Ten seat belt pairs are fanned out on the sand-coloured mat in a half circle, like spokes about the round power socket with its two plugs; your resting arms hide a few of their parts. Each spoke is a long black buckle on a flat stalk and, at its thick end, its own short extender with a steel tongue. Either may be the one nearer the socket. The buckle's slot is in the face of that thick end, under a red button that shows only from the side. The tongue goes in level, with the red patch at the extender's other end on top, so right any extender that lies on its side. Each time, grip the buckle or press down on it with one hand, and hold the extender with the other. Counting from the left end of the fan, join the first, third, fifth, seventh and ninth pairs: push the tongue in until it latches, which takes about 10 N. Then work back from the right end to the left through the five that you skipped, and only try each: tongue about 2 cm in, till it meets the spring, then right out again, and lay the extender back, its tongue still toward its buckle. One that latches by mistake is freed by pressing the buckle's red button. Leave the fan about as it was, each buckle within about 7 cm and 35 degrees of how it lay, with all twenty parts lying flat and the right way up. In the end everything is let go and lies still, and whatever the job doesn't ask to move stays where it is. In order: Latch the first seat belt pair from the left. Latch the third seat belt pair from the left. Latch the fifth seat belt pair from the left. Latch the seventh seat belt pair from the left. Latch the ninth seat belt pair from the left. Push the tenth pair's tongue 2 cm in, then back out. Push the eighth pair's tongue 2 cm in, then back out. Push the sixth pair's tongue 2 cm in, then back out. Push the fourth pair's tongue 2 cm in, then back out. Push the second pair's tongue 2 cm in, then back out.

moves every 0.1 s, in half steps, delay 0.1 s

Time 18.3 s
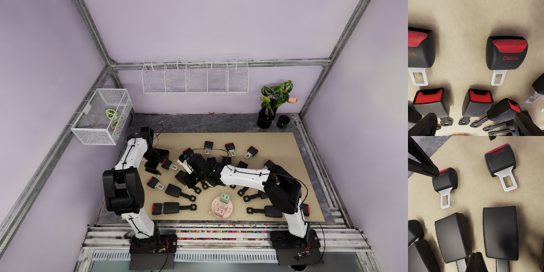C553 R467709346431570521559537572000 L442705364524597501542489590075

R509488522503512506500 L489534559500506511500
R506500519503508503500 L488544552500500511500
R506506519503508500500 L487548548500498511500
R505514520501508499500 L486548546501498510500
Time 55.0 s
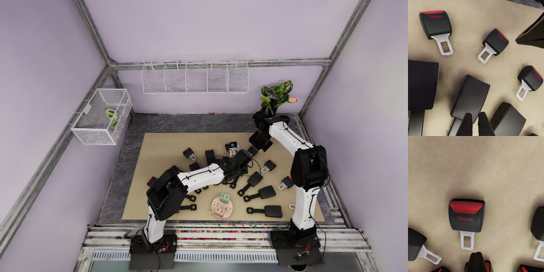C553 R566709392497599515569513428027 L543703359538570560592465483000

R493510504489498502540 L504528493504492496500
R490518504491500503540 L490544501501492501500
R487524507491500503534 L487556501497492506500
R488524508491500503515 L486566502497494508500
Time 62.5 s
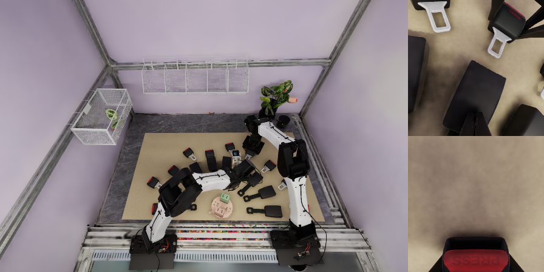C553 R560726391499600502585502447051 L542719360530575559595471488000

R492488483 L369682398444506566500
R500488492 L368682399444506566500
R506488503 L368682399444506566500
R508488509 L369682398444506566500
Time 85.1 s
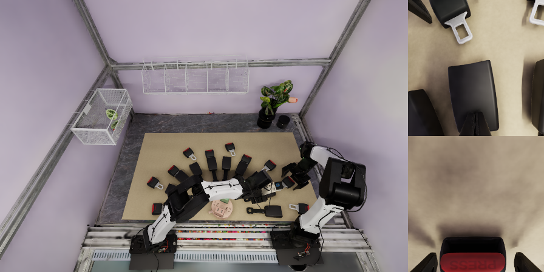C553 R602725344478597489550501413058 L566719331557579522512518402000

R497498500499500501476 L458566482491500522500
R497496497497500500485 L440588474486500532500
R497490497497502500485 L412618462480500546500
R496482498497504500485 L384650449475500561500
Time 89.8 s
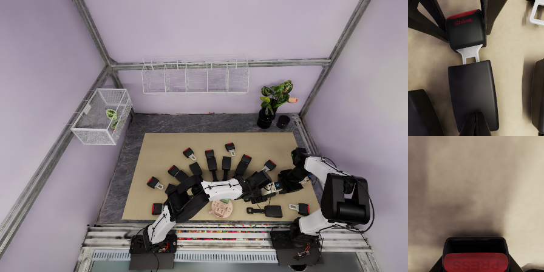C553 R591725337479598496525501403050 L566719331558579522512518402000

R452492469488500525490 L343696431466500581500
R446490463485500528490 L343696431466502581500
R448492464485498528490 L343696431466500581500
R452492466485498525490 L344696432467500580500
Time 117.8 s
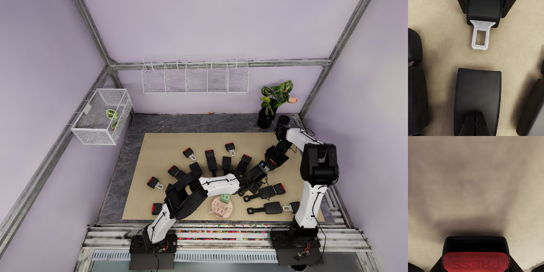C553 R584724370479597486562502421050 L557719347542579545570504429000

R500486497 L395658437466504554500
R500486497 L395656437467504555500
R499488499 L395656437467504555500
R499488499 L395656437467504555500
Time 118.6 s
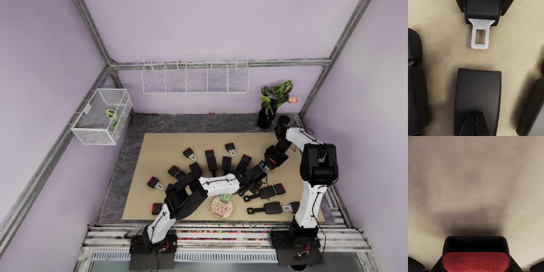C553 R582723370479597485564502423050 L557719347542579545570504429000

R489498483 L395656437467504555500
R492498486 L395656437467504555500
R496494493504504499490 L395656437467504555500
R496492498506504500490 L396656438468504554500
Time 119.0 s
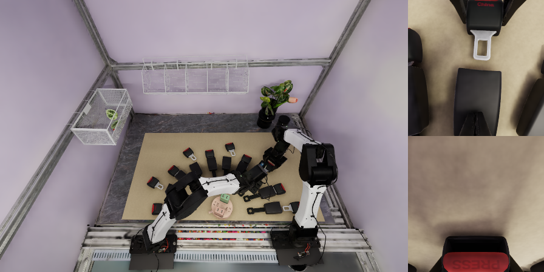C553 R581725367479596483565500424050 L557719347542579545570504429000

R497492500506502500490 L396656438468504554500
R499492499506504500490 L395656437467504555500
R499492499504504499490 L395656437467504555500
R499490499504504499490 L396656438468504554500
R499490499504504499490 L396656438468504554500
R499490499 L395656437467504555500
R500492500 L395656437467504555500
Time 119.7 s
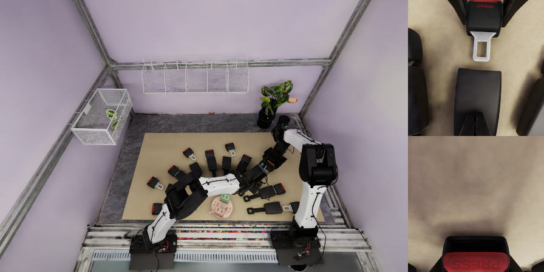C553 R581725367479596483564500423050 L557719347542579545570504429000

R501492501 L395656437467504555500
R501496501 L395656437467504555500
R501500501 L396656438468504554500
L395656437467504555500
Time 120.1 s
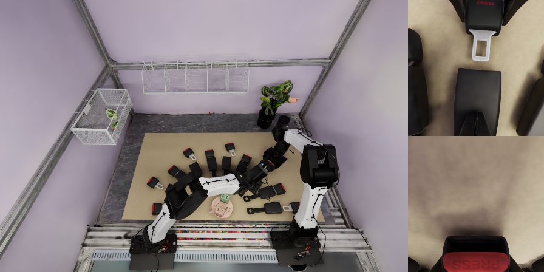C553 R581724367479597485563501423050 L557719347542579545570504429000

L395656437467504555500
R501506504503500497490 L395656437467504555500
R504510507506500495490 L395656437467504555500
R500512503507500493490 L395656437467504555500
R497510500509500492490 L396656438468504554500
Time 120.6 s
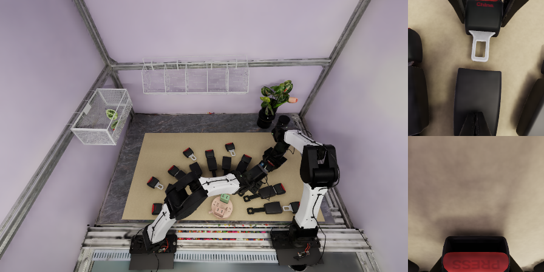C553 R581725367480597486563502422050 L557719347542579545570504429000

R490504495507500493490 L395656437467504555500
R485504490 L395656437467504555500
R482504487 L395656437467504555500
R479504481 L395656437467504555500
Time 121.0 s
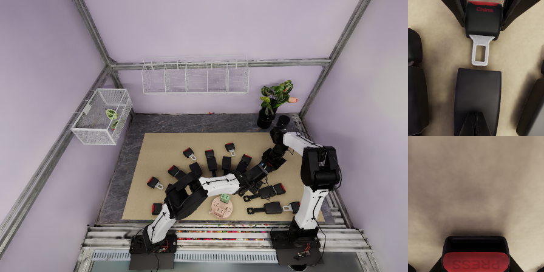C553 R579725366484598490563503423050 L557719347542579545570504429000

R477504478494502503490 L396656438468504554500
R474504472493502504490 L395656437467504555500
R471500466488500508490 L395656437467504555500
R465498456483500514490 L395656437467504555500
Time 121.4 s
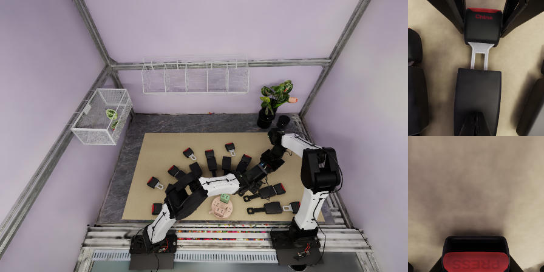C553 R577725364484598491563503422050 L557719347542579545570504429000

R458498446477498516490 L395656437467504555500
R460496442474498519490 L395656437467504555500
R461494441471498519490 L396656438468504554500
R457492436470498520490 L396656438468504554500
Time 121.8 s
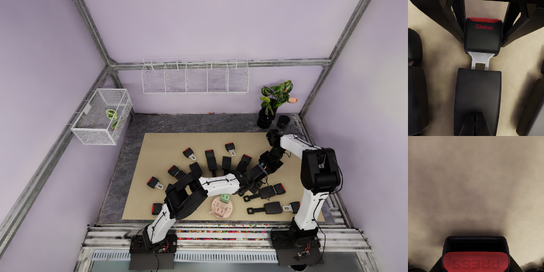C553 R575725362482598488563502423050 L557719347542579545570504429000

R457494436470498520490 L396656438468504554500
R458494438471498519490 L395656437467504555500
R461494441471498519490 L396656438467504555500
R464492444472498517490 L396656438468504554500
R464492444472498517490 L396656438468504554500
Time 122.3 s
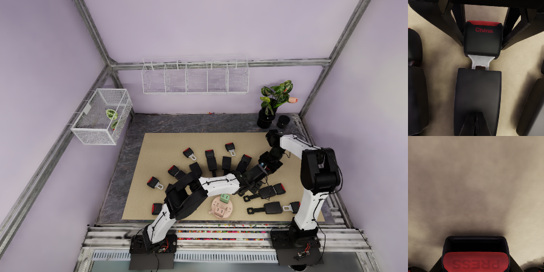C553 R574725361482597487564502423050 L557719347542579545570504429000

R464492444472498517490 L396656438468504554500
R465492445472500517490 L396656438467504553500
R468492448474500516490 L396656438466504554500
R468494448474500516490 L396656438467504555500
R468494448474500516490 L396656438468504554500
R483498467483498511490 L396656438468504554500
R496502487493496504490 L396656438467504555500
R523506516503496497490 L396656438467504555500
R551508546513496491490 L396656438468504554500
R566508553509498492490 L396656438468504554500
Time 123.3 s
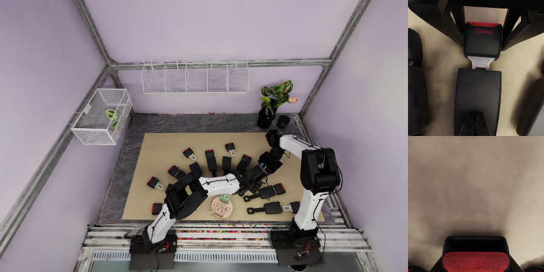C553 R574725361481597487565502424050 L557719347542579545570504429000

R576506561506498495490 L396656438467504555500
R583504565503500494490 L396656438467504555500
R578504561502498496490 L395656437467504555500
R555506539497498497490 L397656440467504553500
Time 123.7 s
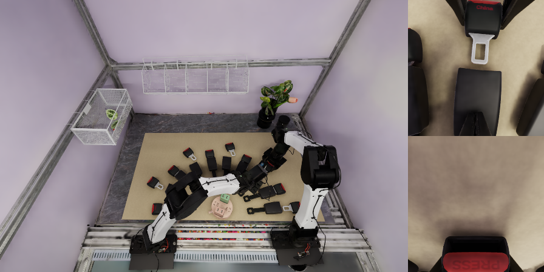C553 R582725369479597488563504423050 L557719347542579545570504429000

R538508520493498498490 L399654441467504553500
R528510509494498497490 L417628452474502543500
R525510512 L436602464480502532500
R525510515 L469544485492500512500
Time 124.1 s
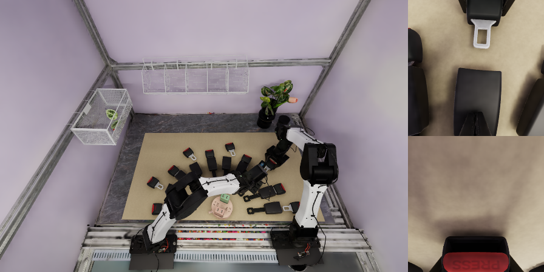C553 R584725370478596484564502423050 L557719347542579545570504429000

R526508519503500494490 L505486506504500493500
R526508519506502495527 L504458504506500489500
R526508519506502495527 L504428504510500485500
R526484519513502493520 L492404512519500482500
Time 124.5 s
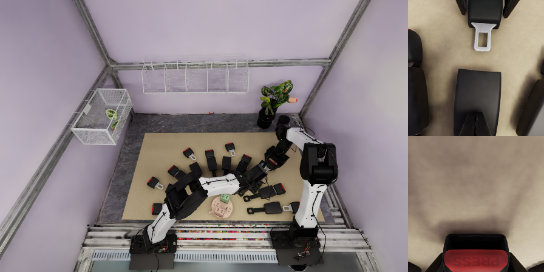C553 R584725370477596484564502423076 L557718348542578546570503429000

R528458521520500492500 L482382522526498481500
R526422522531500493500 L450392544539494486500
R522392521540498490500 L423418564547490495500
R511410523537490487500 L384450578552486506500
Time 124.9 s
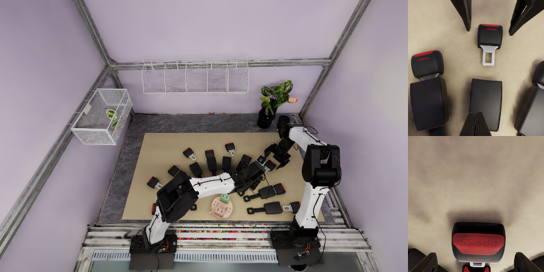C553 R585715372477597495564511424076 L551706352545569557573509432000

R499444523528482483500 L365462587555484512500
R467486538522462474500 L373464578549486512500
R437502559522444465500 L387460570546490509500
R402500586535424462500 L428458546534496504500
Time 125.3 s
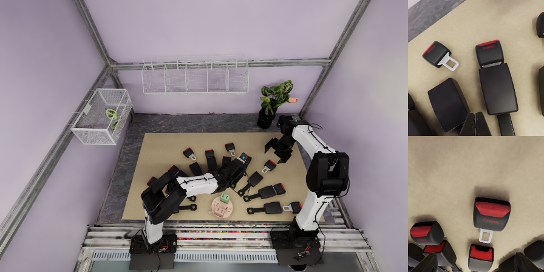C553 R575707374484599504579515441076 L527708364531560574576530443000

R387504605541416462500 L454466527523498501500
R377508612548412466500 L483468511516502496500
R373504616553410469500 L493472501510502496500
R376502613555414476500 L496474498509502495500
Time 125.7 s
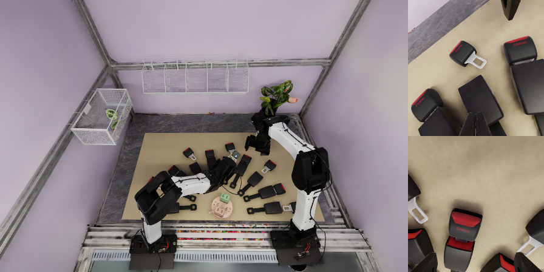C553 R554707383491599514597512481076 L523708366530557577576534445000

R377498612554418482500 L496472498507502496500
R400500601549436488500 L496474498506502495500
R420502588541450492500 L496476498506502495500
R454510573530472494500 L497484500504502496500
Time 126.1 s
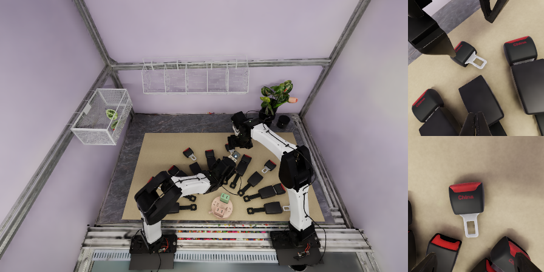C553 R535708391486596526597508521076 L523707366530557577576535445000

R475514567523488495500 L500494503
R486522565519498496500 L501506504503500500500
R489526562516500496500 L504518504500500503500
R491524558516502496500 L504524504
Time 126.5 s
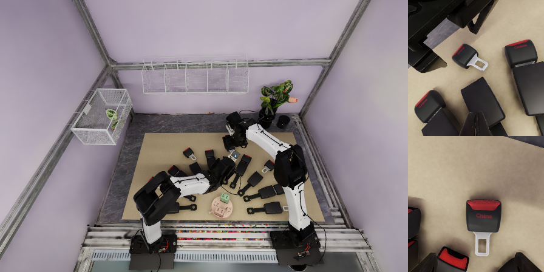C553 R531711395485595527596507527076 L523706367530555578577535446000

R494520555516502496500 L504528504
R497510549516502496500 L504518504
R497502547517502498500 L505506506
R500500544517502498500 L504502504
